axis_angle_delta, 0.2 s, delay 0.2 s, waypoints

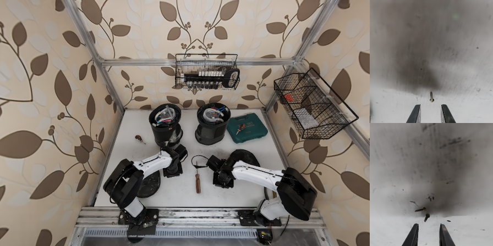R 155 -127 28, -1 -1 -100, -19 -98 1, 22. L 209 137 29, -1 0 -100, 20 -98 0, 22. Camera -97 55 909, 61 2 -79, 1 -100 -2

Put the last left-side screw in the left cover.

right position: 0.0 0.5 -0.5; rotation: 0.21 -0.24 -0.95 2.4; gripper: 2.2
left position: 0.1 -0.3 -0.7; rotation: 0.03 -0.07 1.00 1.3; gripper: 2.2
